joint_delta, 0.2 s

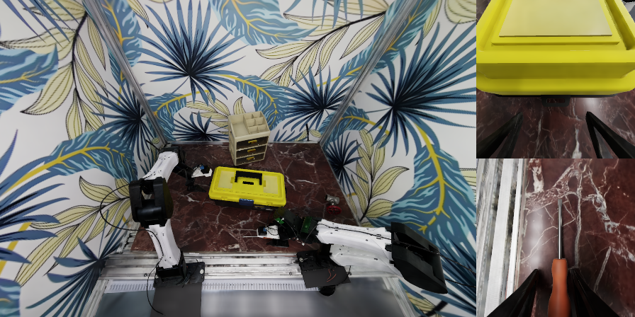R joints 52 67 20 -16 -18 -29, 101 -88 15, 1 52 -85, 100 -7 -3, 48. L joints 1 119 98 -80 43 108, 360 197 121, -14 -69 -71, -98 21 0, 90. Camera -28 79 797, 62 -7 -78, -9 -100 2

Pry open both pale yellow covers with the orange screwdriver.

R508513494542518512492 L500500500500500500499
